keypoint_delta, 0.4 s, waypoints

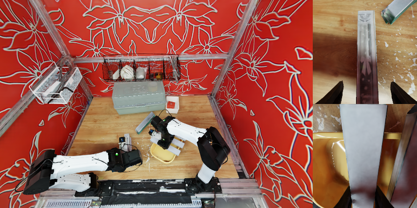R 38 779 346, 0 100 -1, 51 0 86, 32. L -200 772 291, -11 81 58, 98 1 17, 71. Camera 859, -2 74 67, 100 3 0

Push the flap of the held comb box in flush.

R501470495501501516490499506 L497465501516496500507507500
